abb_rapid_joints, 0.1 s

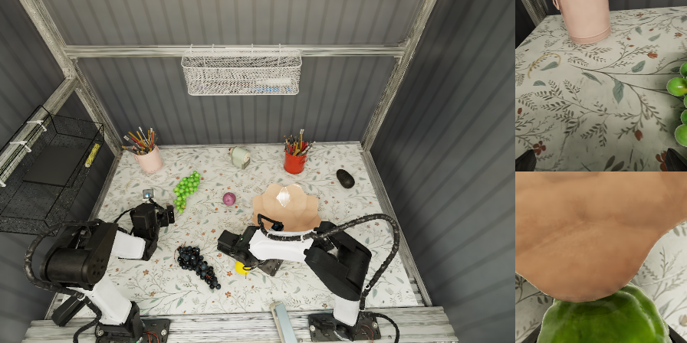R joints 59 104 63 -54 27 98, 206 -94 29, 33 -29 -90, -60 -80 3, 72. L joints -5 100 26 47 -18 -1, 400 322 43, 87 23 -44, 19 -97 -14, 97. Camera -123 -59 878, 63 -1 -77, -3 -100 -1
T_ROB_R: MoveAbsJ [59.4,103.9,62.8,-54.1,26.5,97.8], vmax, fine, tool0;
T_ROB_R: g_MoveTo 71.6;
T_ROB_L: MoveAbsJ [-4.5,100.4,25.5,47.2,-17.8,-1.0], vmax, fine, tool0;
T_ROB_L: g_MoveTo 97.4;

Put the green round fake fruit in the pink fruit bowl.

T_ROB_R: MoveAbsJ [62.4,100.9,72.3,-67.8,26.0,101.3], vmax, fine, tool0;
T_ROB_R: g_MoveTo 67.0;
